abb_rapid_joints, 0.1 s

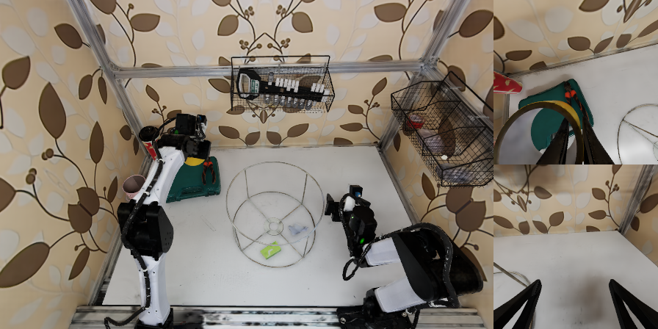R joints 3 86 13 60 11 4, 359 -314 116, 96 -13 -23, -14 -99 -4, 93. L joints -13 125 124 -49 2 6, 560 175 225, 64 -18 -75, -33 -94 -5, 16. Camera -107 42 879, 66 -3 -75, -9 -100 -4
T_ROB_R: MoveAbsJ [3.2,86.3,12.6,60.3,11.0,4.2], vmax, fine, tool0;
T_ROB_R: g_MoveTo 93.0;
T_ROB_L: MoveAbsJ [-12.9,124.5,124.0,-48.6,1.8,6.5], vmax, fine, tool0;
T_ROB_L: g_MoveTo 16.1;

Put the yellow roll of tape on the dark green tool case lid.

T_ROB_L: MoveAbsJ [-10.1,131.9,128.3,-47.4,2.3,4.6], vmax, fine, tool0;
T_ROB_L: g_MoveTo 1.2;
